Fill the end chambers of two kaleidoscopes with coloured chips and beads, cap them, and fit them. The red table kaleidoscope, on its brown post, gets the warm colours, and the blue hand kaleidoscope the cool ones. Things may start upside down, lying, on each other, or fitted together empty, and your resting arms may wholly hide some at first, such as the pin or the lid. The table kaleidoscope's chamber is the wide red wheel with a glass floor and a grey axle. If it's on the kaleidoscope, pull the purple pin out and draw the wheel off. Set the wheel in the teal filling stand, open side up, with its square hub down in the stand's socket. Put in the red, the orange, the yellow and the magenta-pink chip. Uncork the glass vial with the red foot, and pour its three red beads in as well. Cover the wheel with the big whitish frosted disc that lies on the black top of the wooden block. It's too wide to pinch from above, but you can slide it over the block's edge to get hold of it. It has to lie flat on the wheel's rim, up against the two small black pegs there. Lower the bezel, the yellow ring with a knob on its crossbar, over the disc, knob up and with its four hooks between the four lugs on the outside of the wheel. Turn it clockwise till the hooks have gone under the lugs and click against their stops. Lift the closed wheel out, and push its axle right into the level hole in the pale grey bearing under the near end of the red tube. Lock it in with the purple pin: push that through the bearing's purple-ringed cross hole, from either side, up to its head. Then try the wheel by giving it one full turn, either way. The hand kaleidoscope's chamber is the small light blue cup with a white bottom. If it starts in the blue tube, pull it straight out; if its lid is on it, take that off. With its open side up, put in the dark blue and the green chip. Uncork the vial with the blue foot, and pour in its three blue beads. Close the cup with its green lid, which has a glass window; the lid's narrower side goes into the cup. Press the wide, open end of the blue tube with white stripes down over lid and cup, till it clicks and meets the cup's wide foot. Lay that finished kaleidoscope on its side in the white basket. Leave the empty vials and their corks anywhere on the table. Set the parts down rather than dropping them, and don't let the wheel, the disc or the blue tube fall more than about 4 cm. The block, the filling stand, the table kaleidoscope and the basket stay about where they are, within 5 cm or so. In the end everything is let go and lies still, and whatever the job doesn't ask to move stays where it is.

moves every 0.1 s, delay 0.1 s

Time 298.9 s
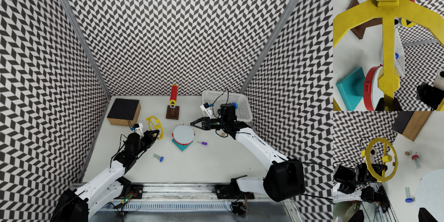C552 R532661352404527512529589535064 L494674347567520572523403505009

R478494495463498509500 L553445480504523457491
R481494496469498507500 L541452483503519465491
R484494497475498506500 L532459484502516470491
R488493498483498505500 L520463488503511477491
R490493499489498504500 L513468491504508482491
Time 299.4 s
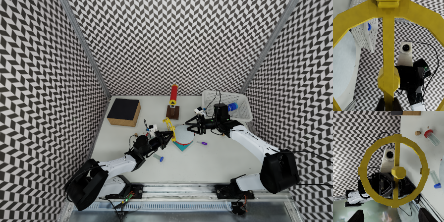C552 R527662350403523502523597498064 L510669343583500556492401512009

R493494499494498503500 L506470493506505487491
R494495499498498502500 L503473495507503490491
R495495500 L501476496507502493491
R495495500502498502500 L501480496507502494491
R495495500502498502500 L501482497506502495491
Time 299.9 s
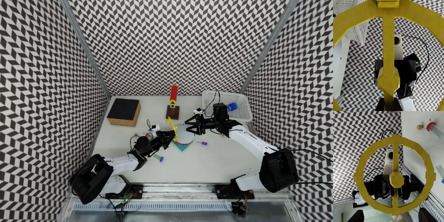C552 R526662350402521501521597489064 L512665342585492553483402513009

R495495500502498502500 L501483497506502496491
R496497500502498501500 L501485497505501497491
R497498500 L501488498504501498491
R499498501 L500490499504500498491
R499497500 L500491500503500498491
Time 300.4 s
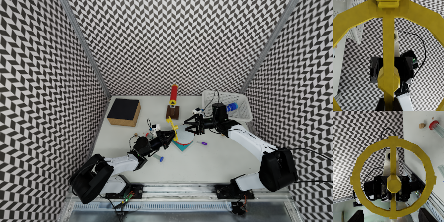C552 R525661350402520499520597490064 L513663341585488551480403511009

R500498501 L500493501
L500495501
L500497501
hold
hold
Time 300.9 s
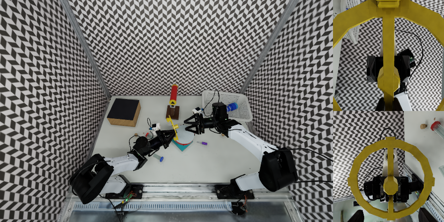C552 R525661350402520499520598491064 L513661341585486551479403509009

hold
hold
R494501503501501500500
R488501506502502500500
R480502506
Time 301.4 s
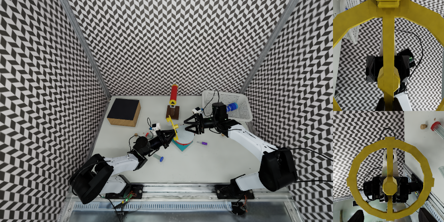C552 R524661350402520498520598492064 L513661341585486551479403508009

R475504506500502499500
R476504506499503499500
R479504506499504499500
R484502506499504500500
R487501506499504500500
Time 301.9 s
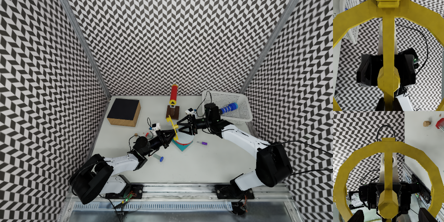C552 R515663349402520496521598493064 L513661341585486551479403508009

R490501506499504500500
R493502505499504500500
R496500505499504500500
R498500505499504500500
R499502505499503499500
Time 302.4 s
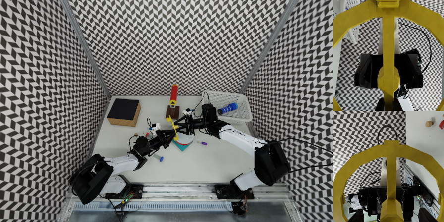C552 R511663349402520496520598492064 L513661341585486551479403509009

R500502504499503499500
R500502504499503499500
R500501503
R500501502500502500460
R500501501500501500460
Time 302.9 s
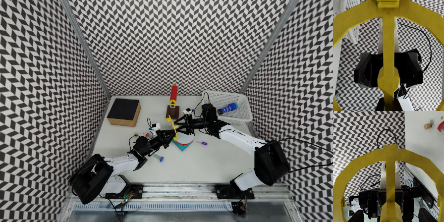C552 R511663351402521499521597491046 L513661341585486551479403509009

R500501500500500500460
R500501499500500500475
R500501499500500500479
R500501499500500500479
R500501499500500500479
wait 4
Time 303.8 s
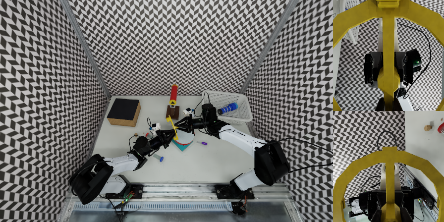C552 R511663351402520499520597491022 L513661341585486551479403508009

L500501500500500500532
L500501500500500500532
L500501500500500500525
hold
hold
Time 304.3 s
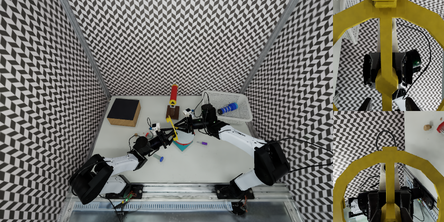C552 R511664350402521499521597491022 L513661341585486551479403508040

hold
hold
L494511493497502503500
L488521487494504506500
L472532481492505511500
L459541480491504516500
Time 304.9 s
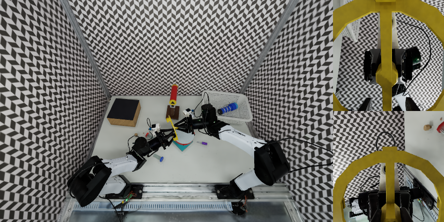C552 R511664350402521499521597491022 L511661339586487549480402509040

R505507497496499493490 L448544493495500527500
R510514494493498485490 L445546504498497536500
R513508495499496479490 L444547514502495543500
R514499498507494476490 L445544517505496546500
R518500500513492471490 L451541514506498545500
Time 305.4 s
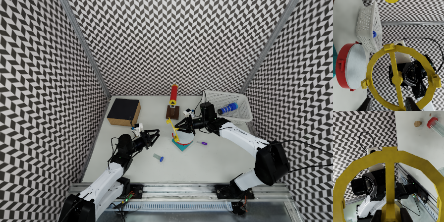C552 R513662350406533497533594493022 L485668344578513561516401501040

R521508499514490467490 L456538510507500542500
R524514499516488462490 L466534505505502536500
R526515499519486459490 L472529504504502530500
R527516501522485457490 L481521500503503522500
R526516500524484455490 L486515500502502516500
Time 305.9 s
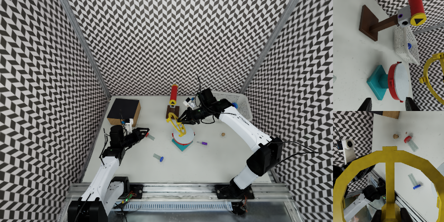C552 R517657355422562501561576520022 L472676349567536566552415493040

R526524503525485455490 L491510499500501510500
R525530508525486455490 L494507499499500506500
R523543507523486457490 L496505499499500504500
R519550507522486459490 L496505500498499502500
R517554503516489467490 L497504500
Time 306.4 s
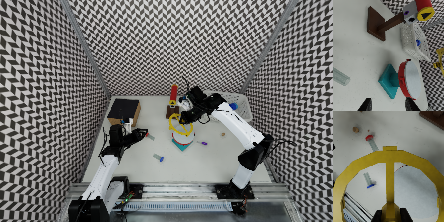C552 R521663357457589515580530552022 L469678349565540565560421489040

R515555502510492474490 L497504500498498501500
R513541504506496484490 L497503500
R509527505505498490490 L498502500
R505514504504499495490
R503506501503499497490
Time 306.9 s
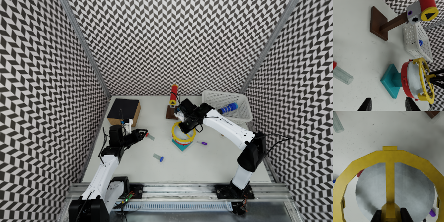C552 R525681356479596520579505561022 L469680349563542565561421491040

R502502500502499498490
R502500499
R503499498
R503500497
R503500496
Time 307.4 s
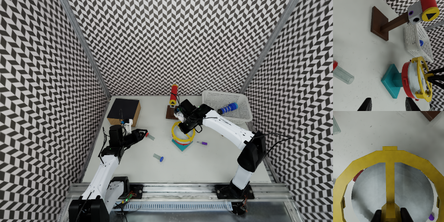C552 R525682357480595522579503562022 L469680349563542565561422492040

R503500496
R503499497
R503499498
R502498498
R501498499
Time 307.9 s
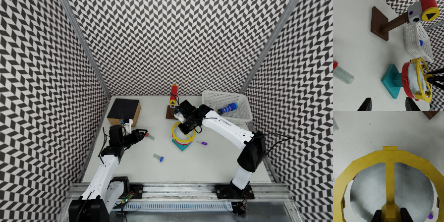C552 R525682357481596522578501562022 L469680349563542565561422492040

hold
hold
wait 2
R500502501
R501504501502500501490
R501504501
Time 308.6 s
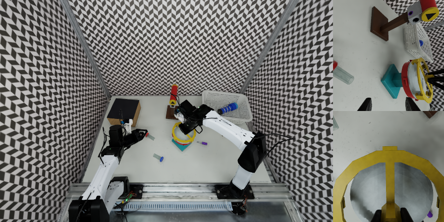C552 R526682356481596521578501562022 L469680349563542565561422491040

R500503502
R497499505
R497499505
R498499504
R498500503
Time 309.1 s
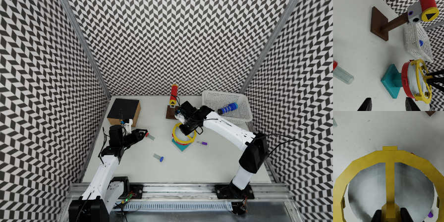C552 R527683356481596522578501562022 L469680349563542565561421492040

R498502503
R499505502500500499490
R499507502
R499508502498500498490
R499511501
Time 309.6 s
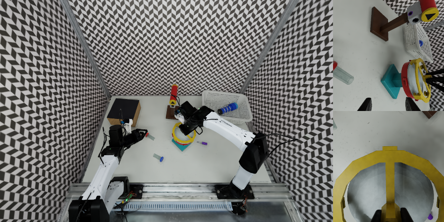C552 R526683356481595523578501562022 L469680349563542566561421491040

R499514501497500498490
R499517501
R499519501498500499490
R499521501
R499520501
R499514501
R499510501
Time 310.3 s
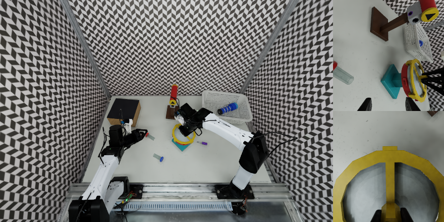C552 R526687356481595523578501562022 L469680349563542566561421491040

R499508501
R499507501
R499507501
R499507501
R499507500
R500507500
R500506500
R500503500
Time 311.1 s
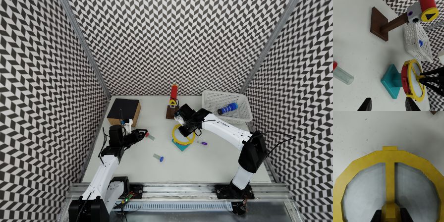C552 R526689356481596522578501562022 L469680349563542566561421491040

R500503500
R500503500
R500503500
R500503500
R500503500
R500502500
R500502500
R500502500
R500502500
R500502500500503500490
R499503500500507500490
R500502500500514500490
R500502500499521500490
R501502500499525500490
R501502499499527500490
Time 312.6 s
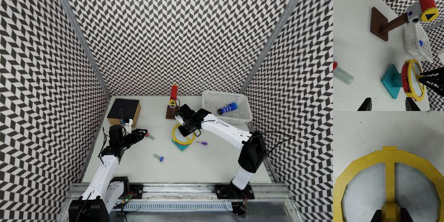C552 R526689357484596525586501551022 L469680349563542566561421491040

R501503499499528500490
R501503499499529500490
R501502498499526500490
R501502498499522500490
R501502498499520500490
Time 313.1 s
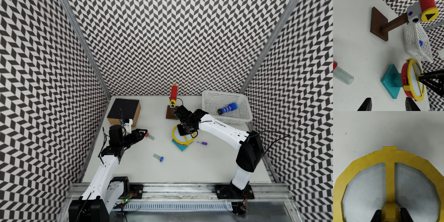C552 R527689357491596528596501528022 L469680349563542566561421491040

R501502498499518500490
R500502498499518500490
R501502498499518500490
R501502498499518500490
R501502498499518500490
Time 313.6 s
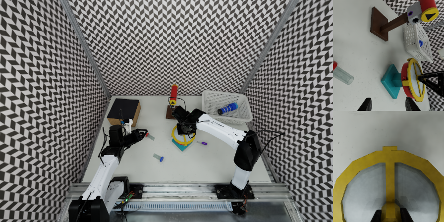C552 R527689357496596529600501510022 L469680349563542566561421491040

R501502498499514500490
R501502498500510500490
R502502498500508500490
R502502498499507500490
R500500500500500500490
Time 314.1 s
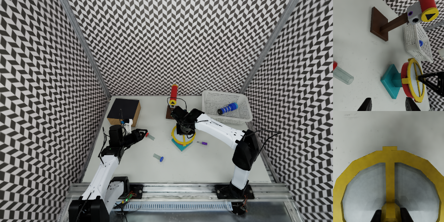C552 R527689357498596529600501502022 L469680349563542566561421491040

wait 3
R501497499 L489500503503499505500
R502493499 L479500505507498510500
R502490498499501499490 L464499508513497518500
R503487497 L457498510517497523500
R503481497 L460497509517498523500
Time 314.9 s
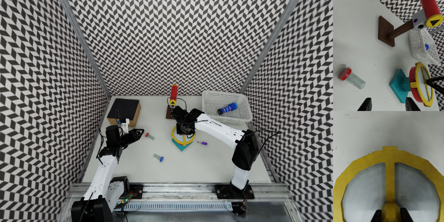C552 R527689357499596528600500502022 L461680351556543571569428489040

R504477497 L467497507515499521500
R503470497 L478497505511501516500
R503464497 L485497504508501512500
R504459497 L492497503506502508500
R505457497 L496498502504502505500
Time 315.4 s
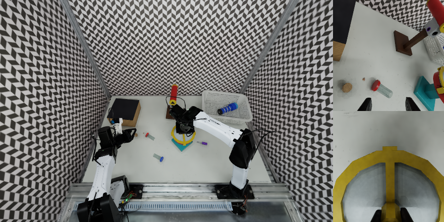C552 R527686357501597526600499502022 L450681353545543579582445483040

R506459495502501501490 L498498502503501503500
R507462495 L499498502
R509460497503501499490 L499499501
R512456500505502497490
R507452506511497492490
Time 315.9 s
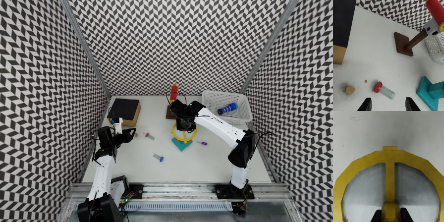C552 R527676356501597525600498503022 L449680354544542579583448481040

R504451510518492487490
R499456511524484479490
R495460510528478473490
R492461513531476470490
R491459517534475469490
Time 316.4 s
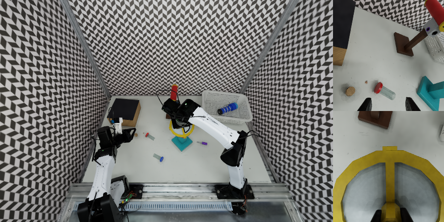C552 R521668359511590542596479518022 L449680354544541580583449480040

R491457520535475470490
R491457520536476471490
R494460517534478472490
R495455515533479476490
R497446514533482483490
